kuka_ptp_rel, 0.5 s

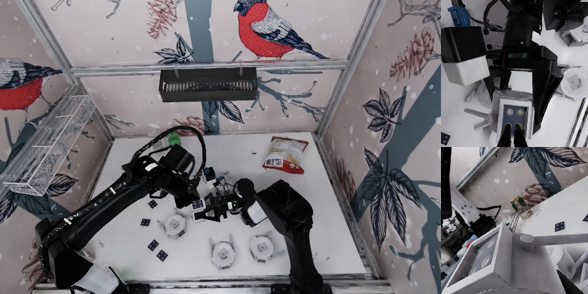R joints 32 121 44 79 -74 40, 252 37 133, -27 96 2, 76 22 -61, 78. L joints -39 92 90 -65 14 27, 256 41 220, 13 -41 -90, -93 -36 2, 5. Camera -97 -62 895, 65 2 -76, 0 -100 -3

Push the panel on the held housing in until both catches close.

R: PTP_REL {A1 -0.02, A2 0.32, A3 -0.07, A4 0.64, A5 0.07, A6 0.05}
R: GRIP(65.7)
L: PTP_REL {A1 0.27, A2 0.21, A3 -7.26, A4 5.82, A5 0.20, A6 0.14}
L: GRIP(6.0)
